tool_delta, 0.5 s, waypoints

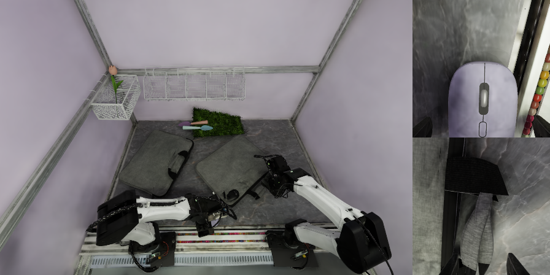R 305 807 344, -7 96 26, 73 23 -64, 42. L 1 855 198, 22 97 3, 19 -1 -98, 91. Camera 875, 0 77 64, 100 0 0

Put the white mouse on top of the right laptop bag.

R501494490503501498501 L501499505502500499501
